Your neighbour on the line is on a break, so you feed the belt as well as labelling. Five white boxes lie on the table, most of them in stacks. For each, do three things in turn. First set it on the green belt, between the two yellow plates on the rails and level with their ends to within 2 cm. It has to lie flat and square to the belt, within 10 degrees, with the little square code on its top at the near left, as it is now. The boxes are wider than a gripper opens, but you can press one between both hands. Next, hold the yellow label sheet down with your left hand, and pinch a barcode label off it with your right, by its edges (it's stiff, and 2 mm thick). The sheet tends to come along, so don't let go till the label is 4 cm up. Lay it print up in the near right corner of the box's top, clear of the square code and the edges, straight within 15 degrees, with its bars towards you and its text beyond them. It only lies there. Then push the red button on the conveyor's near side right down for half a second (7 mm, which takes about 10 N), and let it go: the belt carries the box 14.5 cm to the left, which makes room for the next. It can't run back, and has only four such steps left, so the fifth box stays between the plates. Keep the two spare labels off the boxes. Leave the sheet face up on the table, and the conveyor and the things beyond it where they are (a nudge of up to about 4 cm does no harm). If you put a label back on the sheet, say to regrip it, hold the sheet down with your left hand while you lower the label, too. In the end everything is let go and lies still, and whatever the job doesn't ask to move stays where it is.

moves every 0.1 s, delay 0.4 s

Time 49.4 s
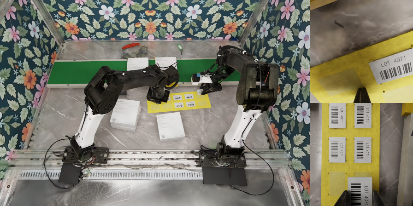C561 R560699373458590493491504599029 L502711362501600505596501472000

L496506497
L496506497
R493496505 L498501499
R485490510 L500497500
R472484520501502500500 L499484501
R461483526502503500500 L498472502
R451486531501505501500 L479462509501500500500
R446490535500507501500 L459456516
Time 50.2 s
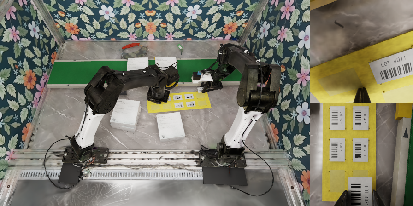C561 R559696374458591494491502600029 L502711362501600505596501472000

R443494540500509500500 L435456524503500498500
R443497541500510500500 L421456530504500497500
R450505537500510499500 L418465529505502497500
R459512534500510499500 L421474528505505498500
R472520526499508498500 L432484524504506498500
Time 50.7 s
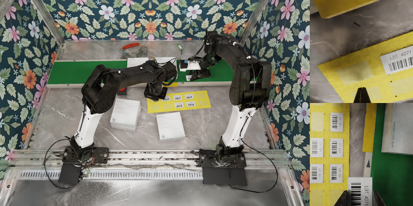C561 R542686387457590502490493599028 L496705365499600504596502473000

R480524523500507498500 L442489523504507497500
R489526518500505498500 L463494518505507496500
R492525515501504498500 L478498513505507496500
R495519513502502499500 L494494508505506496500
R496515511 L503489507505505495500
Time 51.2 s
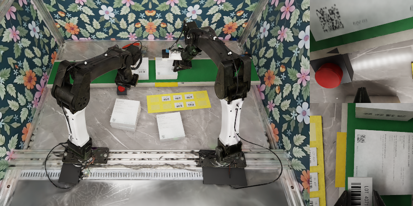C561 R524685398456590506497492600028 L462698377498600505597503477000

R497514509 L506486506505503495500
R497514508 L506486505504502495500
R497514507 L505487504504502496500
R497515507 L505486504504501496500
R498513506 L504487504504501496500
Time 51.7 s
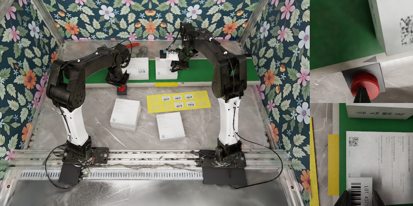C561 R522688401457590507500492600028 L453701380498600506596504473000

R498508504 L503490503503500497500
R499503502 L502494502
hold
hold
hold
